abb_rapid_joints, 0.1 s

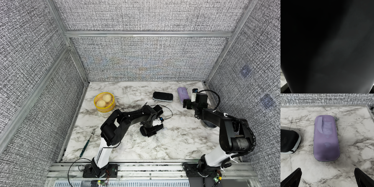R joints -2 94 48 8 0 -1, 443 -316 101, 79 -2 -61, -2 -100 0, 91. L joints -49 119 85 -55 0 17, 252 14 19, 0 0 -100, -91 -40 0, 92. Camera -123 68 887, 64 0 -77, 0 -100 0
T_ROB_R: MoveAbsJ [-1.7,94.3,48.2,8.5,-0.3,-0.5], vmax, fine, tool0;
T_ROB_R: g_MoveTo 91.0;
T_ROB_L: MoveAbsJ [-48.8,119.5,84.7,-54.9,-0.1,17.3], vmax, fine, tool0;
T_ROB_L: g_MoveTo 91.7;

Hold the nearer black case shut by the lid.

T_ROB_R: g_MoveTo 92.4;
T_ROB_L: MoveAbsJ [-48.6,119.2,85.0,-56.8,0.0,17.5], vmax, fine, tool0;
T_ROB_L: g_MoveTo 92.4;
